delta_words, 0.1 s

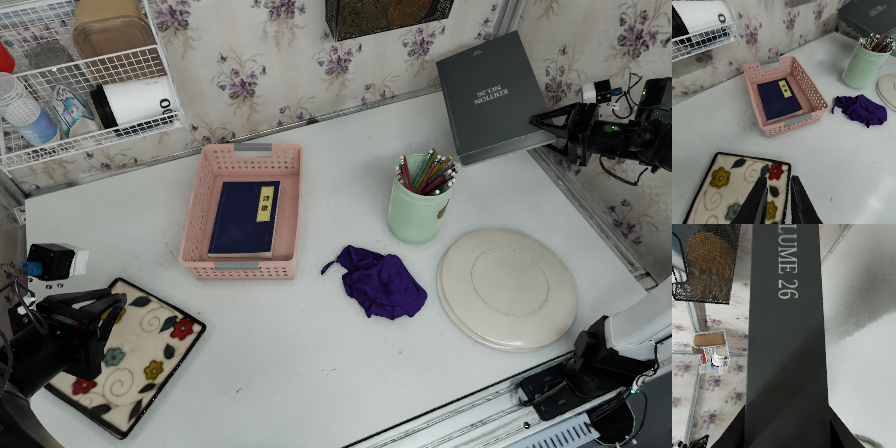R 375 583 610, -76 34 55, 44 90 5, 44. L -277 508 233, 29 50 81, 95 -2 -33, 15. Camera 779, 0 83 56, 100 0 0

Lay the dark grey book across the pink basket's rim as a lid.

R right 7 up 47 near 8 tipaway 1 cw 8 tipleft 16 close 44 L right 0 tipaway 0 open 1
